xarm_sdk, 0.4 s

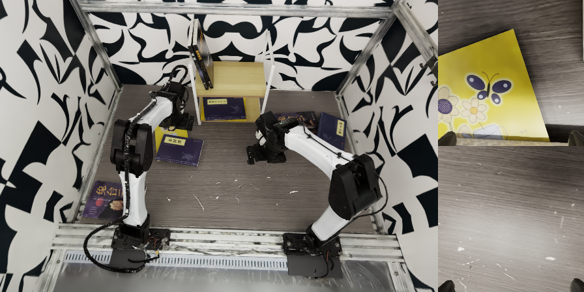R 285 -125 95, 5 15 -99, 16 -98 -14, 89. L 462 218 57, 24 -1 -97, -11 -99 -2, 90. Camera -125 38 904, 50 0 -86, 3 -100 2
right.set_servo_cartesian([285.1, -125.1, 95.0, -172.2, -4.4, 8.8])
right.set_gripper_position(840)
left.set_servo_cartesian([461.6, 218.3, 57.5, -179.0, -13.8, -6.6])
left.set_gripper_position(845)

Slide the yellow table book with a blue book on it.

right.set_servo_cartesian([285.1, -125.0, 95.1, -172.2, -4.5, 8.8])
right.set_gripper_position(847)
left.set_servo_cartesian([451.9, 218.8, 49.6, -178.8, -11.1, -7.6])
